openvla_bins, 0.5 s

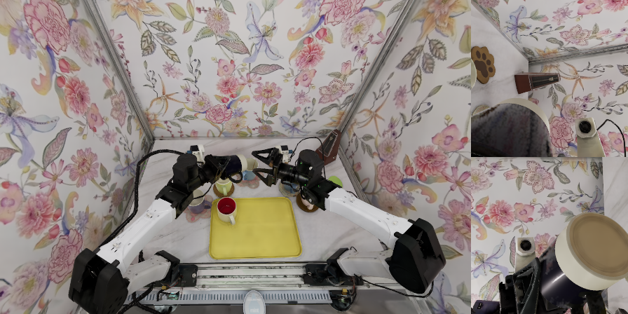R 74 22 711, -89 -27 37, 9 69 72, 89. L -32 11 728, 68 -43 60, 27 -62 -74, 9. Camera 860, 0 -66 -75

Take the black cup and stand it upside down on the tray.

121 126 124 128 123 135 254 128 129 131 127 131 117 0
